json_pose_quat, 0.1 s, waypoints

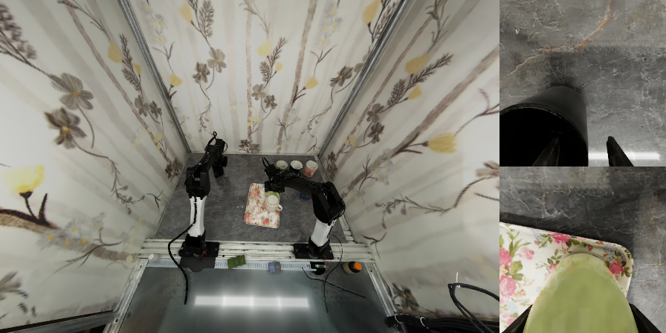R 348 -112 69, 30 1 -95, 4 -100 0, 78. L 530 252 93, 33 1 -94, 0 -100 -1, 38. Camera -148 49 877, 65 0 -76, 1 -100 2
{"right": {"position": [0.348, -0.112, 0.069], "rotation": [0.002, -0.988, -0.022, -0.151], "gripper": 0.078}, "left": {"position": [0.530, 0.252, 0.093], "rotation": [0.003, -0.986, 0.001, -0.169], "gripper": 0.038}}

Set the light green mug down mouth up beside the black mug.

{"right": {"position": [0.353, -0.106, 0.099], "rotation": [0.003, -0.988, -0.020, -0.151], "gripper": 0.037}, "left": {"position": [0.521, 0.234, 0.149], "rotation": [-0.058, -0.978, -0.003, -0.199], "gripper": 0.040}}
